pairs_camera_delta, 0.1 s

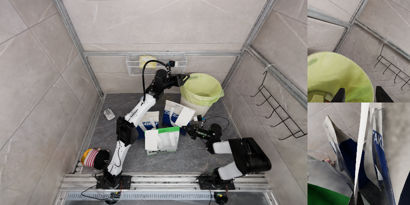R 197 163 818, -92 -28 28, 36 -29 89, 0. L 195 -158 758, 90 -36 25, 34 21 -92, 41. Camera 887, -1 -65 -76

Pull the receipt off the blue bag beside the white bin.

R: position x=+0 y=-5 z=+1 rotation rx=+0.6 ry=-0.2 rz=+0.1 grip=-1 | L: position x=+0 y=+0 z=+0 rotation rx=+0.0 ry=-0.1 rz=+0.0 grip=+1
